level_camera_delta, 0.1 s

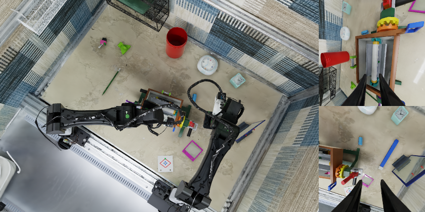R 233 968 126, 4 96 29, 99 0 -15, 42. L -8 1007 170, 43 84 34, -26 47 -84, 27. Camera 1189, 0 98 18, 100 0 0

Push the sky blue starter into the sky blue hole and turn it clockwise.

R503523526489503499501 L470478518495493501499
